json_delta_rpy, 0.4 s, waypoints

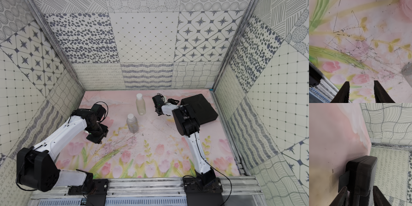R 531 -224 60, 57 -74 -35, 21 -28 94, 37. L 220 249 132, 1 -1 -100, 90 -43 1, 36. Camera -129 -58 879, 63 0 -77, -1 -100 -1

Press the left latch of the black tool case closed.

{"right": {"position": {"x": -6.8, "y": 13.1, "z": -25.5}, "rotation": {"roll": 2.1, "pitch": 3.3, "yaw": 2.7}, "grip": 0.44}, "left": {"position": {"x": -0.1, "y": 0.0, "z": -0.1}, "rotation": {"roll": 0.0, "pitch": 0.1, "yaw": 0.0}, "grip": 0.43}}
